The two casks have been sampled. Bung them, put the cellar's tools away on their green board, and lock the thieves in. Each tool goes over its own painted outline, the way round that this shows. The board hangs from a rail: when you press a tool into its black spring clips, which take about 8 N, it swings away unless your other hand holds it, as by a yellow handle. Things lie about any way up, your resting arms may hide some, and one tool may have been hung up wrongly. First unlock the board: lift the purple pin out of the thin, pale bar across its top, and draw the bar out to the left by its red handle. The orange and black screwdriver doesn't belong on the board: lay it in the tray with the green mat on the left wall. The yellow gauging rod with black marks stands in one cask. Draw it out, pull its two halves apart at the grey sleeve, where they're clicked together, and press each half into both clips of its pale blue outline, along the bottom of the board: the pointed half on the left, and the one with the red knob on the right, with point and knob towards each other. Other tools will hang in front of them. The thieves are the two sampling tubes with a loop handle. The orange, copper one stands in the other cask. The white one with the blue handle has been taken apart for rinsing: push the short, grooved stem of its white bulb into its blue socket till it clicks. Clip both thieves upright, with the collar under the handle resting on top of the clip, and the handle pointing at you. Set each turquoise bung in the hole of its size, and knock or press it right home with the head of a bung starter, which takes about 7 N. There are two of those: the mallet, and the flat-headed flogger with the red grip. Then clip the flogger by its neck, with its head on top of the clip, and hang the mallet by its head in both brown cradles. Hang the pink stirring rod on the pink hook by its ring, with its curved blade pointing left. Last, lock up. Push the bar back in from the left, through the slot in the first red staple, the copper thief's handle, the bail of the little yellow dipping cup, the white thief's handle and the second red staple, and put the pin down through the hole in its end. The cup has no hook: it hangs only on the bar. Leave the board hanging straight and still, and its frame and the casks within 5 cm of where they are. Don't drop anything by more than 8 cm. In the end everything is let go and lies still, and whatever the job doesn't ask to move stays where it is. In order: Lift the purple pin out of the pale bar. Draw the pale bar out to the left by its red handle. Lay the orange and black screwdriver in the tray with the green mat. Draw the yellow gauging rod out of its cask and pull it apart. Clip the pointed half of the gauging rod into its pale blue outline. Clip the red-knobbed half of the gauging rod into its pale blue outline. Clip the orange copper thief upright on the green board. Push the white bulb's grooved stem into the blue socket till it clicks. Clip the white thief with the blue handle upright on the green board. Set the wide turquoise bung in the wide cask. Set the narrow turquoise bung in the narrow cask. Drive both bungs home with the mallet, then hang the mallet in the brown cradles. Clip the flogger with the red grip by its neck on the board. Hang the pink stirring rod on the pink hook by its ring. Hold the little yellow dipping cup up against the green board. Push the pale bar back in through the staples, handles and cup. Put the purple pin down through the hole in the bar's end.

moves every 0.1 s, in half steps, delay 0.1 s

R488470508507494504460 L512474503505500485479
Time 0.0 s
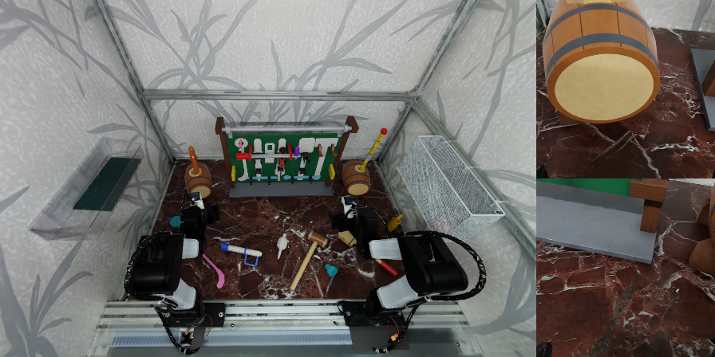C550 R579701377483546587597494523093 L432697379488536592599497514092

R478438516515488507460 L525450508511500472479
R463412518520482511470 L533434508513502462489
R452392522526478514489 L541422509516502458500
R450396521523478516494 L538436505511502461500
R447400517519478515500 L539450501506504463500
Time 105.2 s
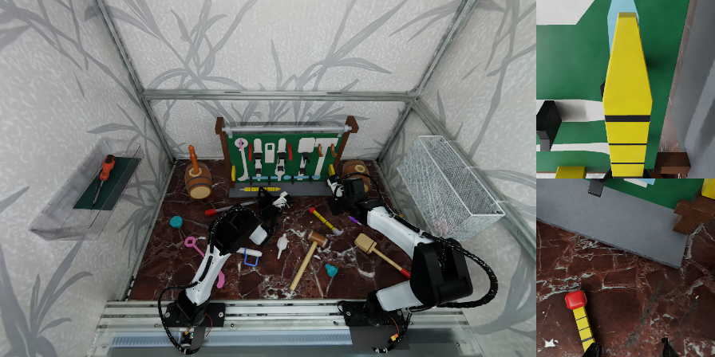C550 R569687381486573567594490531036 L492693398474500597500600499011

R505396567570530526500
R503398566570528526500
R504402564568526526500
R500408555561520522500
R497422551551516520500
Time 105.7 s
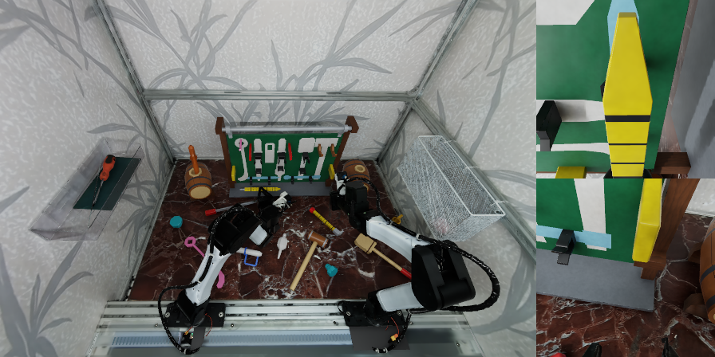C550 R571680389493548587599492512036 L492693398474500597500600499011

R496434544541512518500
R495442540537510517500
R494448536534510514500
R494450534534510514500
R493450531532508513500
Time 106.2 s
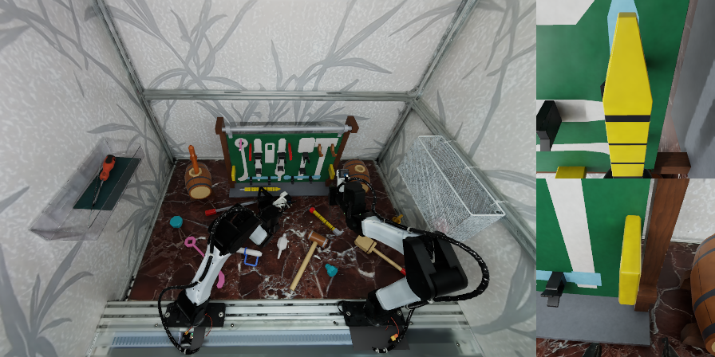C550 R571679395496538593600495506036 L492693398474500597500600499011

R495450523528506513500
R496450518524506512500
R495450511522504511500
R495454511520504511500
R494458509519502508500
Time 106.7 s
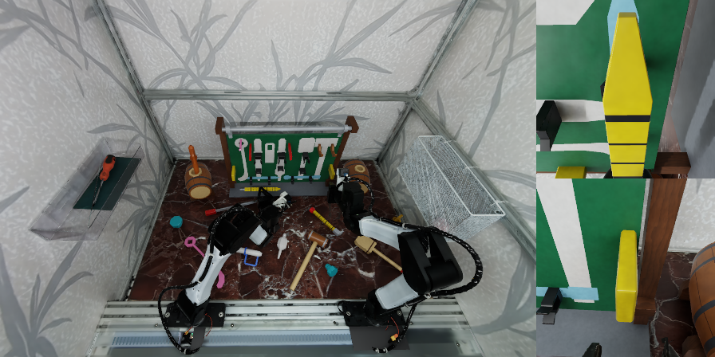C550 R572678396498534594600496504036 L492693398474500597500600499011

R494458509519502508500
R494464507515502507500
R497470505513502507500
R499480504507500504500
R500486502
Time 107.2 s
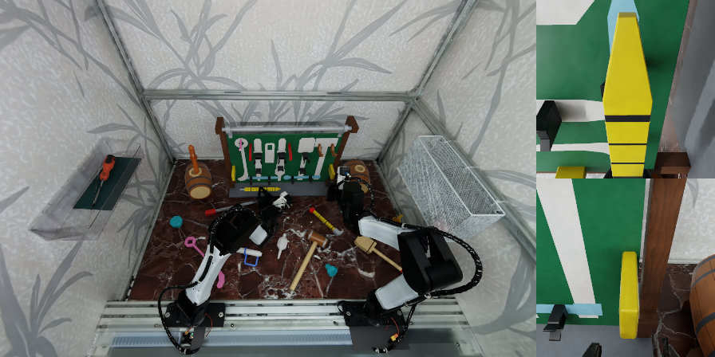C550 R571674397497528596600499503036 L492693398474500597500600499011

R500492500
R500494500
R500496500
R500496500
R500496500
R500496500
R500496500
R498496500
R498496500
hold
R497490522504500501500
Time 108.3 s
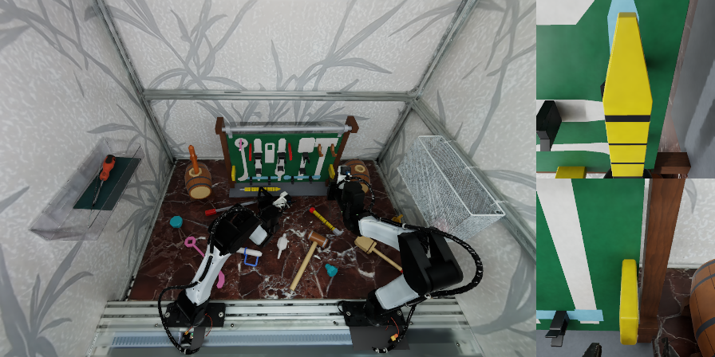C550 R571673397497526597600500503036 L492693398474500597500600499011

R495482538506500501500
R492476552508500502500
R492482552508500502500
R497506538502500500500
R504520528
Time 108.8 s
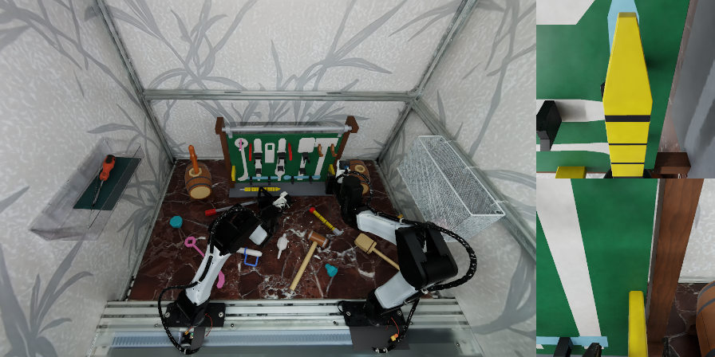C550 R569669403497523597600501503036 L492693398474500597500600499011

R505524522497500497500
R506520520
R504516519
R503518521498502500500
R505518522
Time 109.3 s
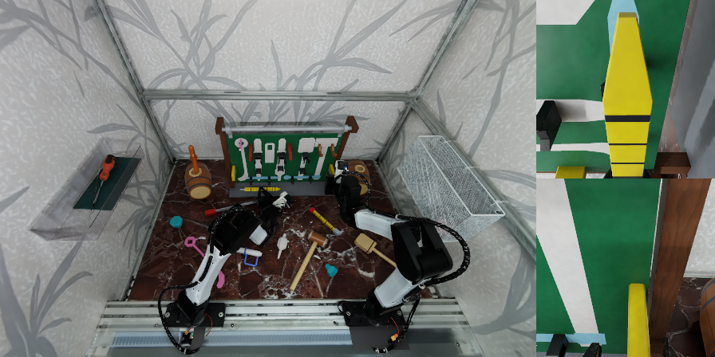C550 R569673404496525597600500504036 L492693398474500597500600499011

R506514520
R506510518
R505506515
R505502515
R505502515
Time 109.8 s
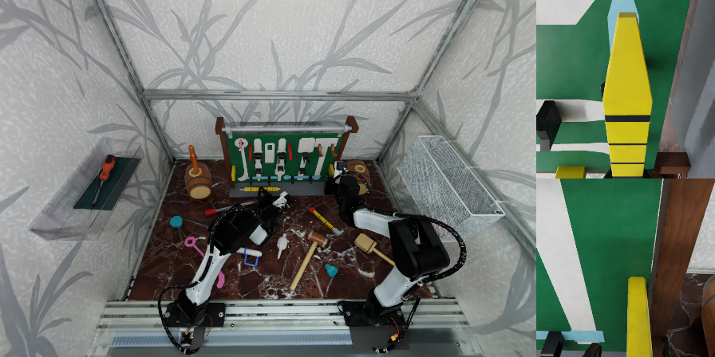C550 R569675405497526596600500503037 L492693398474500597500600499011

R505502515
R505502515
R504502511
R503500507
hold
hold
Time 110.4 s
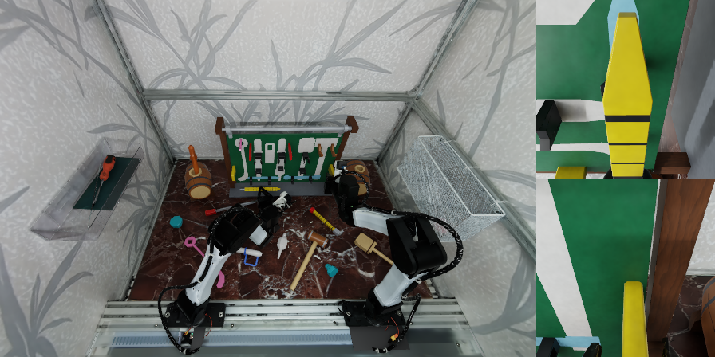C550 R570675407497526597600500503037 L492693398474500597500600499011

hold
hold
hold
hold
R500502498498500500463 L499500506
R500502498498500500463 L497498512
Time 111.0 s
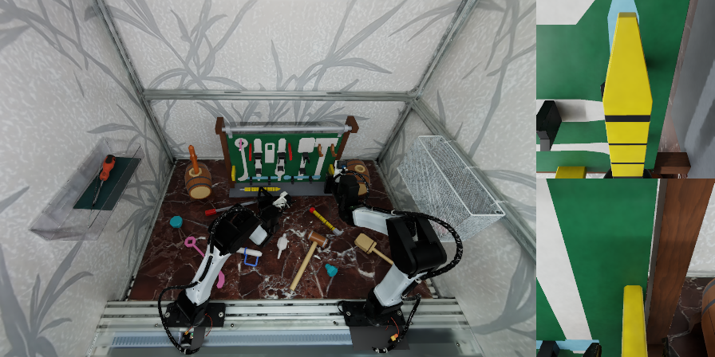C550 R570675407497525597600500503026 L492693398474500597500600499011

R500502498498500500485 L498498518
R496502499498498500489 L496500516
R498502500498498500489 L496506518
R498502500498498500489 L496510518495502503490
L498512518495504503490
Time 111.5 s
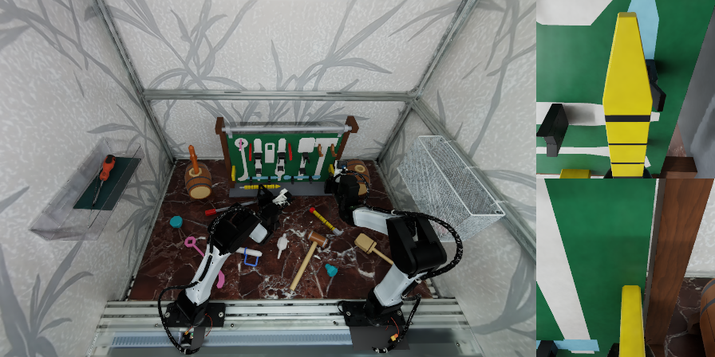C550 R570675407498525597600500503012 L492691400473499596501600501011

L499514514495504503490
L500514508495504503490
L503514507495502503490
L503512507495502503490
L503512507
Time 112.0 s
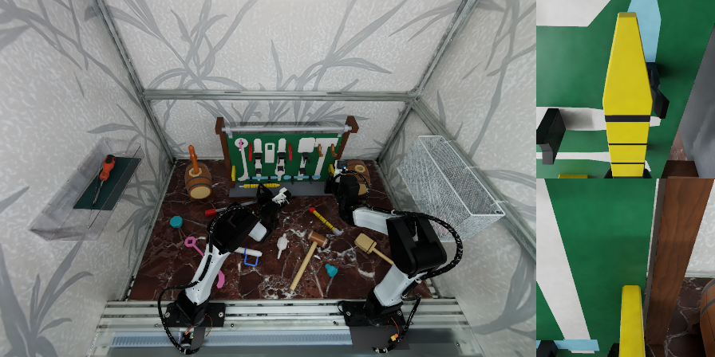C550 R570675407497525597600500503012 L492691402473500596502600501011

L501512504
L500510502
L498508502
hold
hold
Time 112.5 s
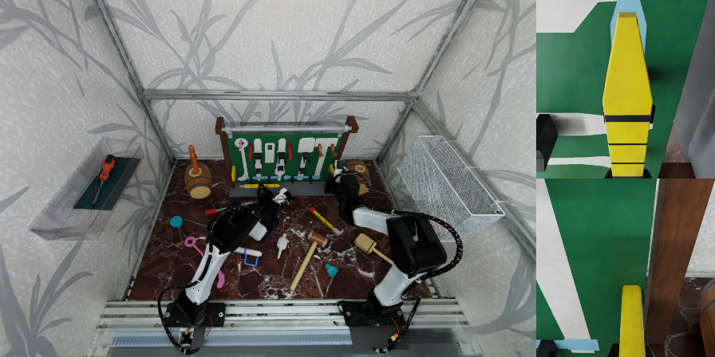C550 R570675407497525597600500503012 L492693402474501597500600499011

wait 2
R498504498 L500500502
R497506495 L501500506
R497506495 L499500512
R499506496 L500498516
R497506495 L499496522
R497508495496500499490 L501496525
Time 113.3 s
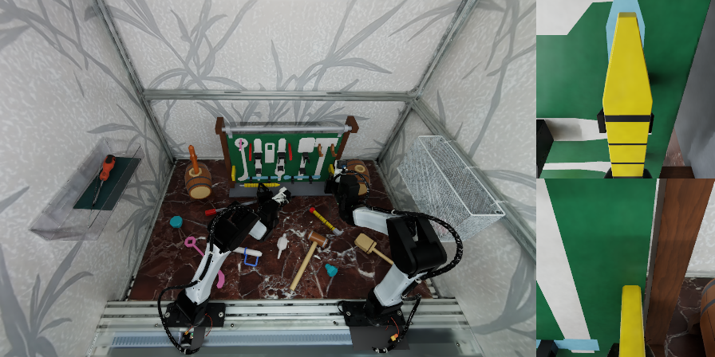C550 R570675407497525597600500503012 L492693404474501597500600499011

R497512493 L500498527
R498516491494500499490 L500498527500502500490
R498520489492498498490 L499496531
R499526487490498498490 L496494536
R497530485488498497490 L495492540
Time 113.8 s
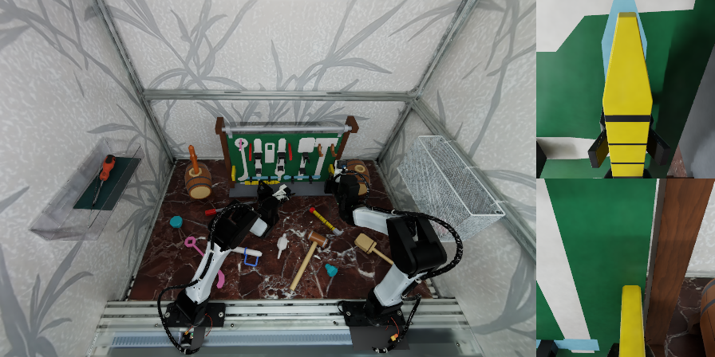C550 R570675407497525597600500503012 L492693409474501596501600499011

R495534485486498497490 L496494534
R496538483484498496490 L497494524502502498507
R497544479482498496490 L497492522
R499544479482498496490 L497492522
R501544480484498496490 L497492522
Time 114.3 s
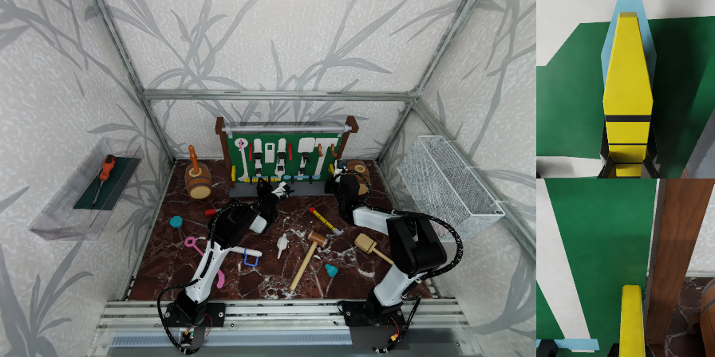C550 R570675407497526597600500503012 L491693411474501596500600499012

R501542480484500496490 L497492522
R499542479484498496490 L497492522
R500536484486500497490 L500494518
R503528486488500497490 L501494515
R503524488492500498490 L501496513
R502520490492500498490 L500496510
R500514492494500499490 L501498506502502500500
R499508496496500499490 L503500503
R501506496498500500490 L502500500
R499506496
R497506495
R499506496
R499506496
R499506496
R499506496
R499506496
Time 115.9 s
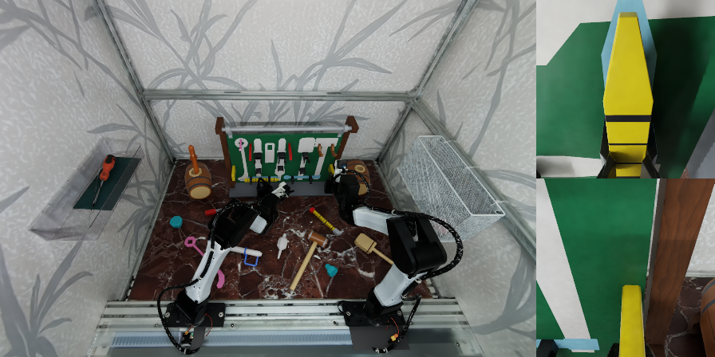C550 R570675407497526597600500503012 L491693411474500596500600500011

R499506496
R501506496
R501506496
R501506496
R501506496
R501506496
R501506496
R501506496
R503506497
R501504496
R501506496 L502500500498502500515
R501506496 L502500500498502500515
R502506498 L500500498498498500510
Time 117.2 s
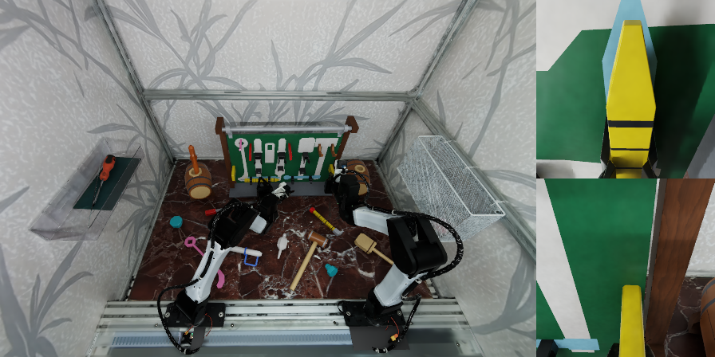C550 R570675407497526597600500503012 L492693412477500597500600500025

R500506498 L497500495
R500504498 L495500495498494500500
R500504498 L495500495498494500500
R502504498500500500525 L500498482
R500504498500500500525 L503496468
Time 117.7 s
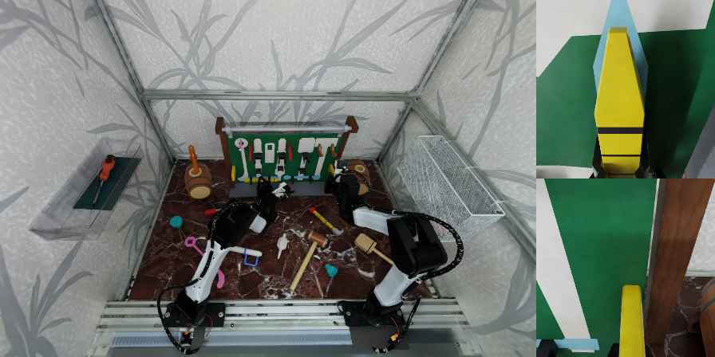C550 R570675407497526596600500503014 L492693412476501597500600499026

R501488476502500500520 L506486454505496497500
R505452462512504503500 L515466444512498492500
R507434444514502501505 L515478442507498497500
R504432437512502501505 L516488446502498500500
R500434447501494496500 L508480465
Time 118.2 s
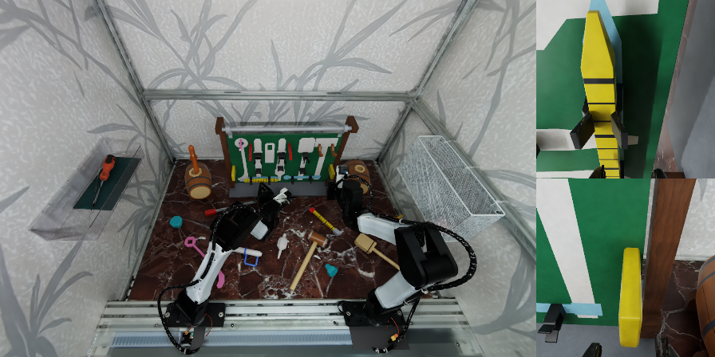C550 R571675398495530595600499505037 L493696404475502597500600498026

R499442459490486491500 L500468482507498497500
R500470465477480484500 L496460491509498496500
R495494466467476482500 L495460493509498496500
R499514467464474479500 L497460495509498496500
R502526464460474479500 L499460496509498496500
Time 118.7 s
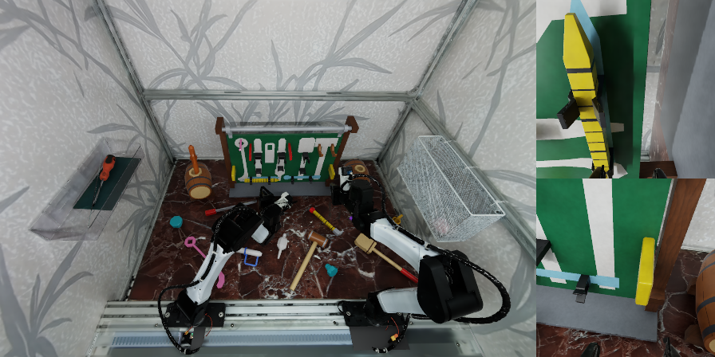C550 R569670387487543589598495517038 L494698401474503597498600496026

R501528461460472479500 L499464496507500495500
R501522461462472479500 L501474496
R501516459464472479500 L503488497
R502516455464470477500
R504516454464470479500 L502508498
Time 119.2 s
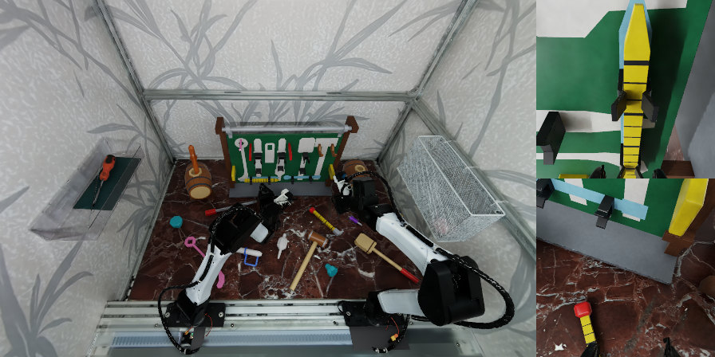C550 R569678378479569570593492536038 L493692401474500596501600501026

R505520452462470479500 L502508500
R504526456460470479500 L502508500
R503534458458470478500 L502508500
R501544469456470478500 L500508500
R499552477456470478500 L500506500
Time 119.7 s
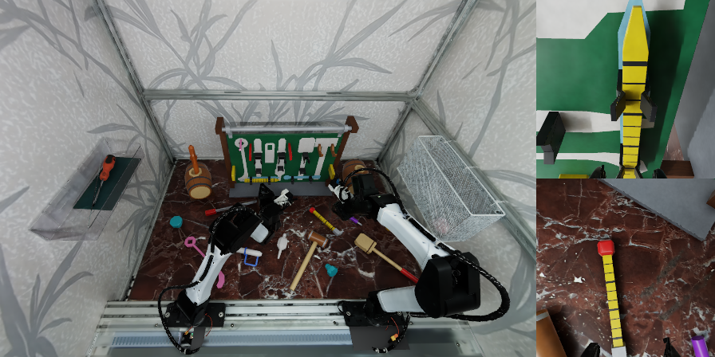C550 R569684367478588542583494556038 L494692400474500596501600501026

R496552489467478484500 L500506500
R497546493478484489500 L500508500
R498536498487490493500 L500506500
R497528505493492496500 L500506500
R497530505495494497500 L500506500
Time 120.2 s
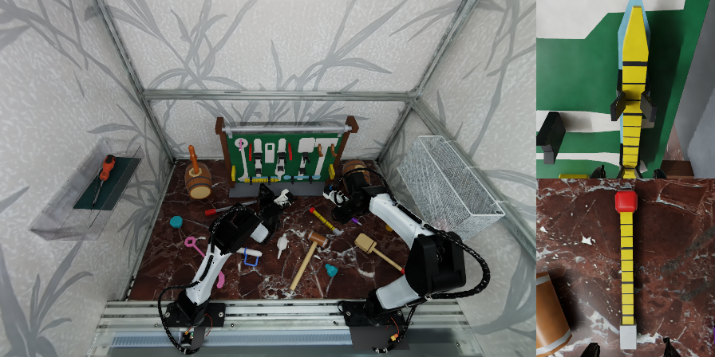C550 R570692364481595526578498563038 L494692400474500596501600501026

R495530505495496497500 L500506500
R495530505495496497500 L500506500
R494530507495496497500 L500504500
R496532507497496497500
R496528507
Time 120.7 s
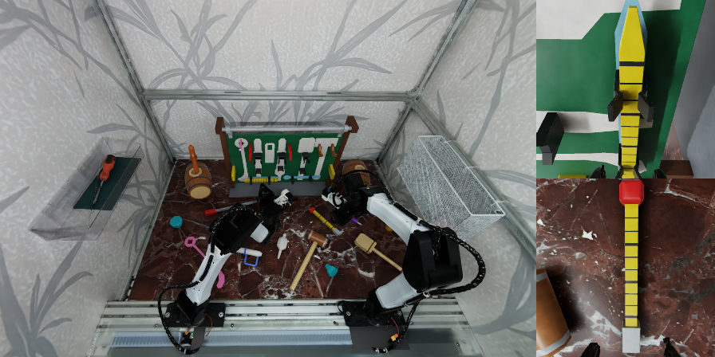C550 R569695364482596522577500564038 L494692401474500597501600500026

R496524507
R496518509
R495514511
R496514509
R496514509
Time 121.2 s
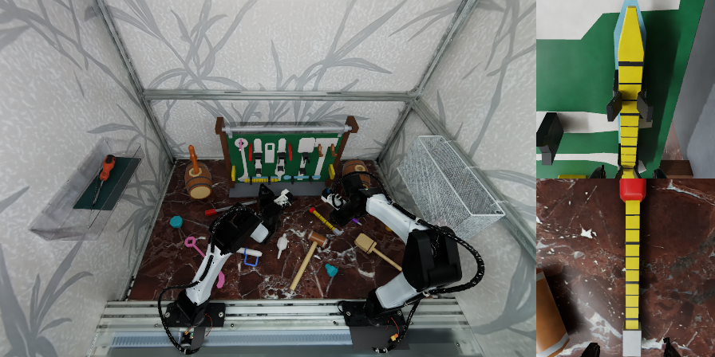C550 R569697363482596522577500564038 L494692400474500597500600500026

R496514509
R496512507
R499504506
R501498506
R501498504
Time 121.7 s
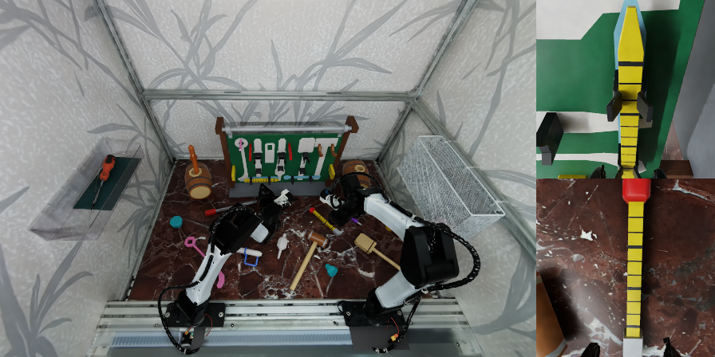C550 R569699364482596521576500565038 L494692400474500597500600500026

R502498502
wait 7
R493512511
R487524520
R479536530503502503500
R477538538507502504500
R483520531507504504500
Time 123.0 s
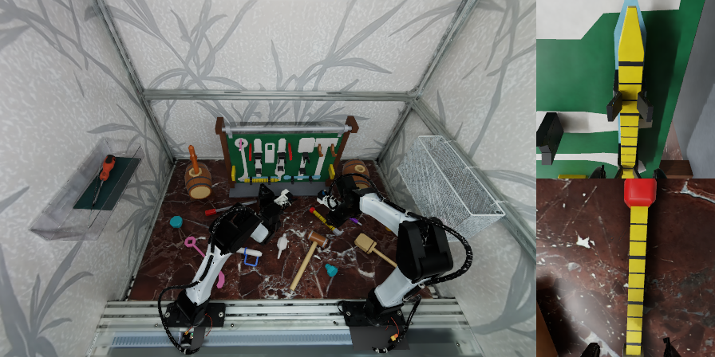C550 R567704366482596520575500566038 L494692401474500597501600500026

R486524524507504504495
R490526518505506503495
R493526513503504503500
R495532505
R498532500
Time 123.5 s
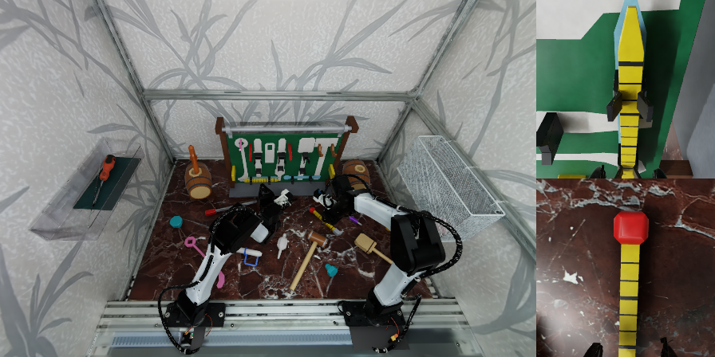C550 R564708371481595524575498566035 L494692400474500597501600500026

R497532497
R497530495
R499524496
R499524496
R499526494
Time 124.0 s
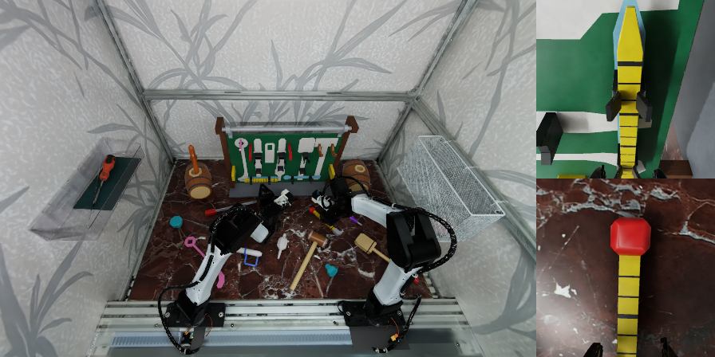C550 R563711373481595525575498566035 L494693400474500597501600500026

R499528494
R500524492496504499493
R502518490496504499493
R502512490
R502512490
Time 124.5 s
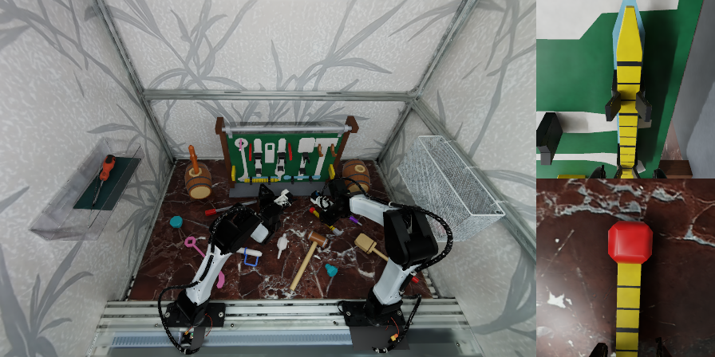C550 R563713373481595524575498566029 L494693400474500597501600500026

R502512490
R502512490
R502510490498504502471
R502508492498502502471
R501504496498502502489
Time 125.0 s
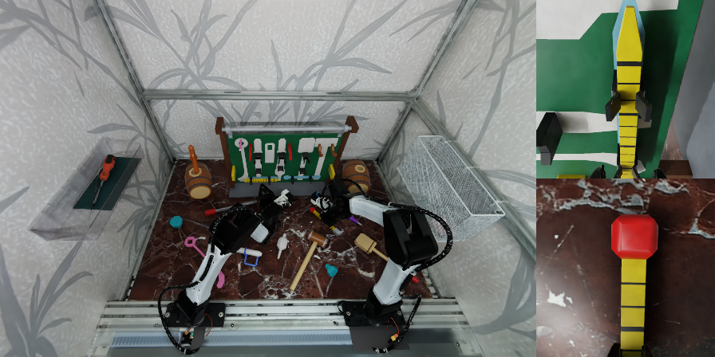C550 R563714372481595524576499565011 L494693400474500597501600500026

R503504497498500500490
R503504497500500500490
R503504497
R503504497
R503504497
R503504497
R503504497
R503504497
R503504497
R503504497
R501474506504500501490 L489500495
R497446514508500502490 L477498491498500500500
R495418523514500503490 L468496489497502497500
R493390529522498503490 L456480486498504491500
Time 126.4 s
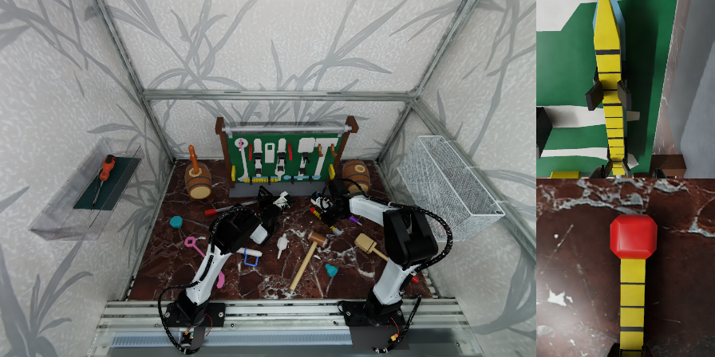C550 R563714372481595523576499565011 L492696399474503596498600497026

R490370537530496503490 L444460485501504488500
R490366535533496501490 L435444487504504484500
R492398525527496500490 L454442496507504485500
R494432517530492495490 L451450491505506485500
R495458513536488488490 L442460483501508486500
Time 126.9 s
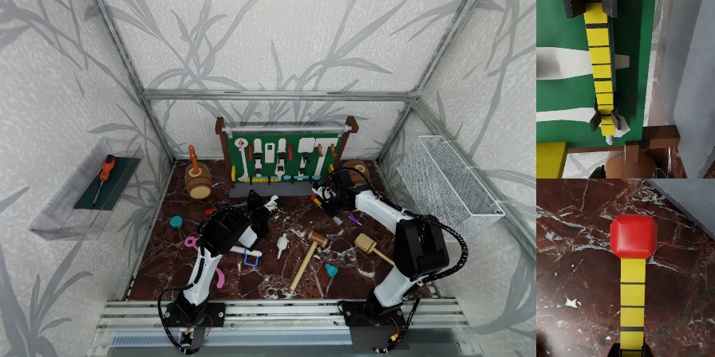C550 R561697377480591536576491565011 L482696394475508597501600492026

R495470511536488488490 L442462483501506488500
R491462523542486485490 L447456490503506486500
R485446538551486485490 L457458492503508486500
R479438547559484483490 L466446496506504493533
R474436550561482483490 L476426507513498499533
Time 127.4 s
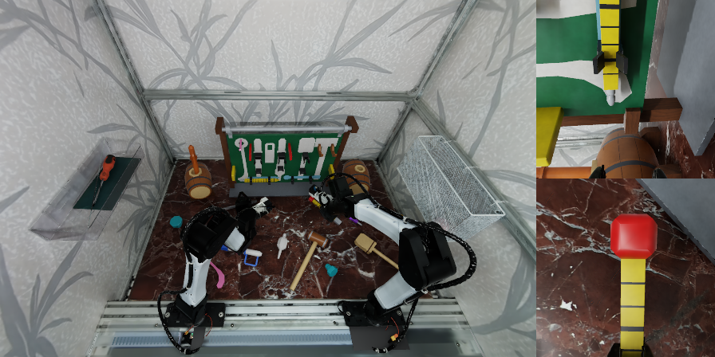C550 R559697376485586548568474568011 L470694390478513597505599488034

R476462552556482480490 L487400513518494504517
R475486554550484477490 L486386515521492509500
R483486547541488483490 L489396514517492506500
R481478549543488483490 L481414520515490507500
R478462550551488483490 L474438525510488509500
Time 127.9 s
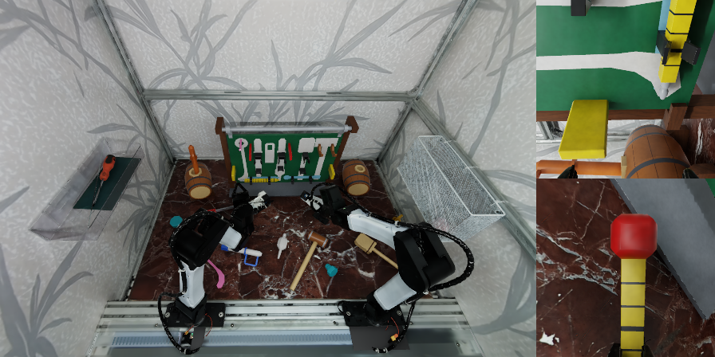C550 R554699379488576564555451568011 L469683391476506597503600495059

R470452553557484482490 L467454544508490508500
R466452552560484481490 L466460558507492506500
R468446552562484481490 L471472565505496503500
R468440552566484482490 L480484563
R468432550568484483490 L490490543
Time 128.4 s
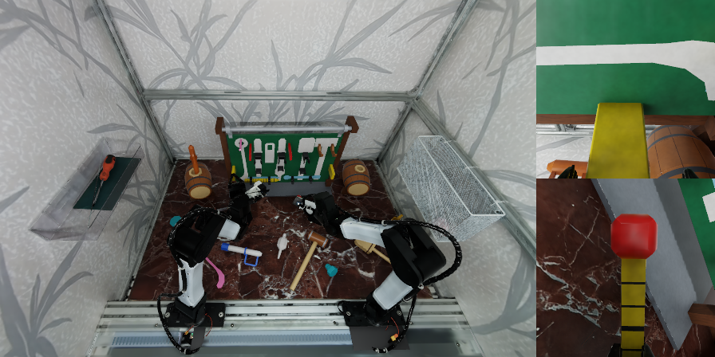C550 R549700383488560579540430559011 L464677399470501595501600499059

R469428548568484483490 L496488526
R469422546570484483490 L499484514
R469418544569484485490 L499482512
R472416543571484485490 L497482512
R474414541571484485490 L497480512
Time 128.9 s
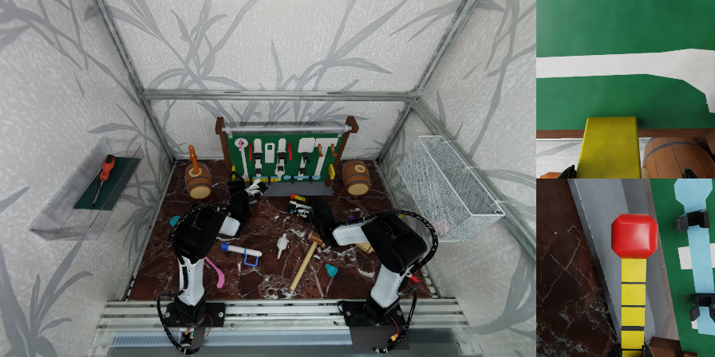C550 R544699388484538591522411541011 L463678402471503596501600497059

R476414542571482485490 L496482509
R479412540571482485490 L497488505
R481420537560482489490 L500492502
R488424534551486493490 L500494500
R492424535542490497490 L500494500
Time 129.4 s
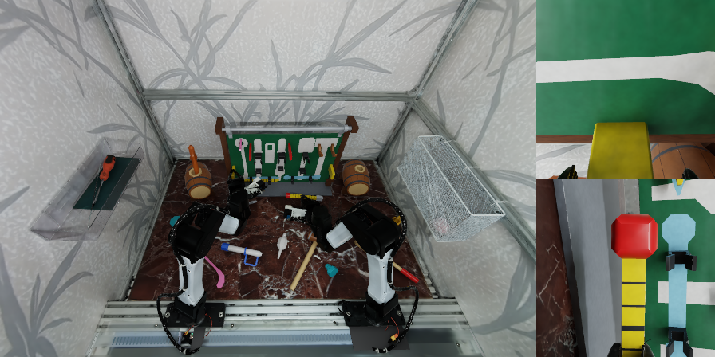C550 R540700393476518595505402519011 L463677404471501596500600498059

R491428533537492498490 L500494500
R491438531533492497490 L498496500
R493450529530492496490 L500494500
R498452528527494498490 L498496500
R499448522524496501490 L500496500
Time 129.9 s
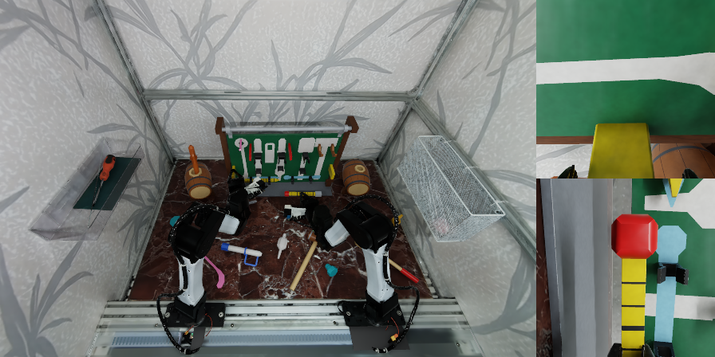C550 R539700396472511595497401510011 L463676404471501596499600498059

R498442518523496505490 L498496498
R496440518523498507490 L500496498
R498442518521498507490 L500496498
R500444518521500507490 L498496498
R501452515519500506490 L498496498
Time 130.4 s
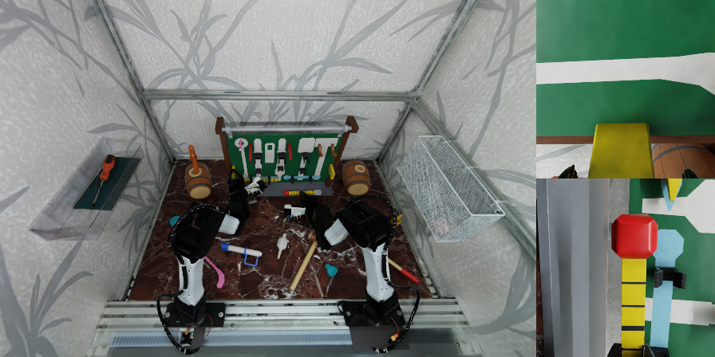C550 R538698397470507595497400507011 L463676404471501596499600498059

R501466506513500505490
R500482502508498502490
R500494500
hold
hold
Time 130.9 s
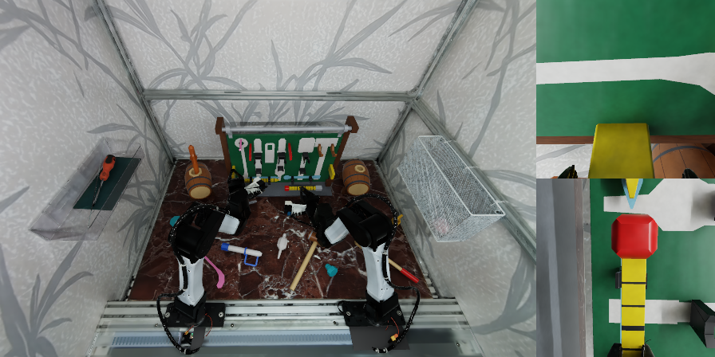C550 R538692399469499595499400499011 L463676404471501596499600498059

R500504500
R500504500
R500504500
R500504500
R500504500
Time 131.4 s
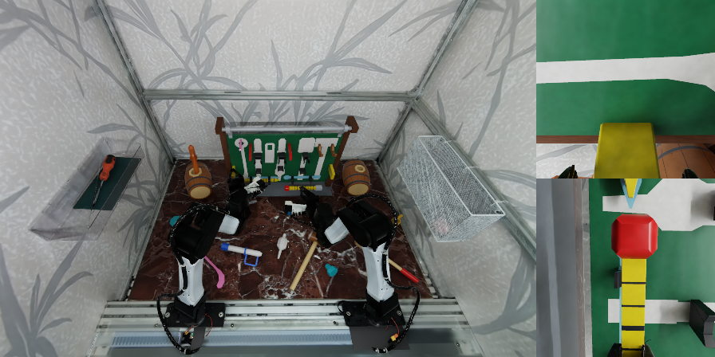C550 R538692399469499595499400499011 L463676404471501596500600499059

hold
R500504500
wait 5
R501502506 L500500500500500500460
R501502513 L500500500500500500460
R500502518 L500500500500500500460
R501504515 L500504500500500502465
R501504513496498501490 L502502500500500502465
